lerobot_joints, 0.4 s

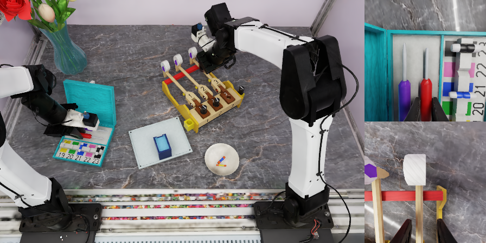R joints 23 121 97 -40 -4 -10, 468 -97 83, 37 22 -90, 55 -84 2, 32. L joints 12 97 52 -53 18 114, 244 303 26, -6 -33 -94, -98 19 0, 13. Camera -120 2 709, 51 -2 -86, -1 -100 1
{"right_j1.pos": 22.8, "right_j2.pos": 121.2, "right_j3.pos": 96.9, "right_j4.pos": -39.7, "right_j5.pos": -3.7, "right_j6.pos": -10.5, "right_grip.pos": 35, "left_j1.pos": 12.3, "left_j2.pos": 96.7, "left_j3.pos": 52.3, "left_j4.pos": -52.8, "left_j5.pos": 17.8, "left_j6.pos": 113.9, "left_grip.pos": 14}

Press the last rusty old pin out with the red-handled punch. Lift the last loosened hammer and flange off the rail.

{"right_j1.pos": 23.4, "right_j2.pos": 121.2, "right_j3.pos": 96.9, "right_j4.pos": -37.3, "right_j5.pos": -4.6, "right_j6.pos": -9.6, "right_grip.pos": 35, "left_j1.pos": 12.3, "left_j2.pos": 96.7, "left_j3.pos": 52.3, "left_j4.pos": -52.8, "left_j5.pos": 17.8, "left_j6.pos": 113.9, "left_grip.pos": 0}
